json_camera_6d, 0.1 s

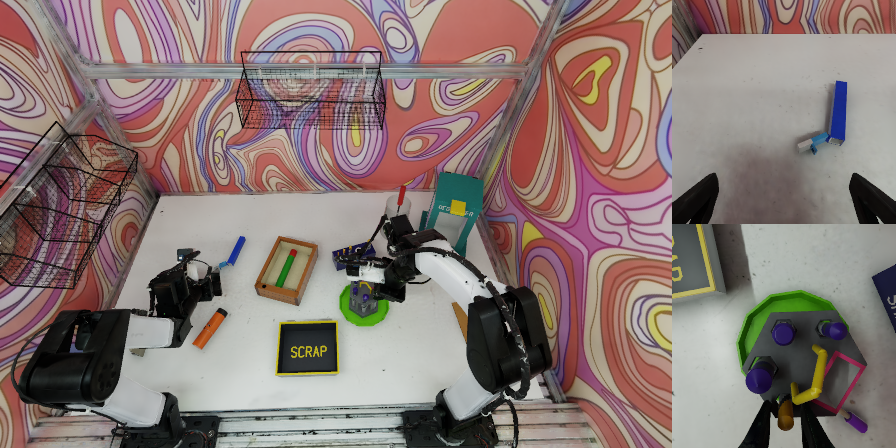R 106 176 859, -34 56 76, 15 -76 63, 23. L -377 137 932, -9 -39 92, 100 -3 9, 90. Camera 874, 0 -64 -77
{"right": {"position": [0.106, 0.176, 0.859], "rotation": [-0.929, -0.330, -0.170, 0.155, -0.760, 0.631], "gripper": 0.023}, "left": {"position": [-0.377, 0.137, 0.932], "rotation": [0.002, -0.922, -0.388, 0.996, -0.034, 0.087], "gripper": 0.090}}

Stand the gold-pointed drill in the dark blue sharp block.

{"right": {"position": [0.107, 0.179, 0.861], "rotation": [-0.927, -0.337, -0.161, 0.165, -0.756, 0.634], "gripper": 0.000}, "left": {"position": [-0.377, 0.137, 0.932], "rotation": [0.002, -0.922, -0.388, 0.996, -0.034, 0.087], "gripper": 0.090}}
